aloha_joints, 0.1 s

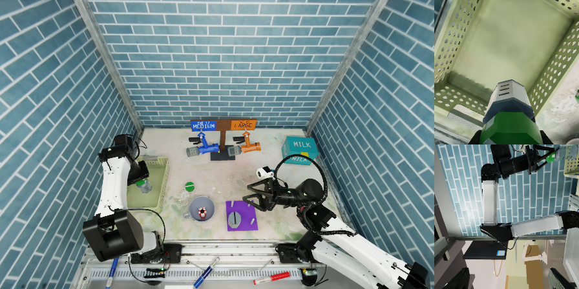R joints 36 42 27 23 -50 101, 129 -48 322, 5 100 9, -8 9 -99, 72. L joints 18 79 76 -75 -1 -11, 254 389 193, 18 8 -98, 48 -88 1, 46. Camera -128 61 883, 64 -1 -77, 0 -100 1
[0.307, 1.380, 1.321, -1.306, -0.024, -0.191, 0.48, 0.636, 0.741, 0.476, 0.395, -0.877, 1.759, 0.76]

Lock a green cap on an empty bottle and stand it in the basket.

[0.308, 1.381, 1.323, -1.330, -0.032, -0.199, 0.00, 0.636, 0.741, 0.476, 0.395, -0.877, 1.759, 0.76]
